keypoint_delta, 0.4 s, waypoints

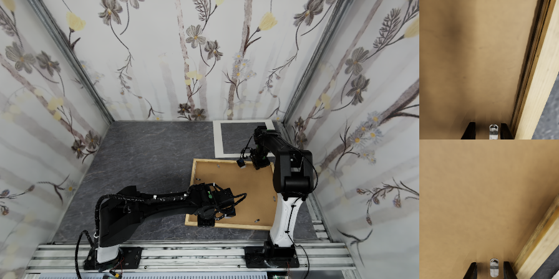R 255 777 458, 4 100 -1, -26 2 96, 21. L -10 779 201, 0 100 2, 3 2 -100, 21. Camera 803, 0 77 64, 100 -1 0

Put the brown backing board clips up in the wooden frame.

R499482498495502507492497516 L497481498512501497512500505
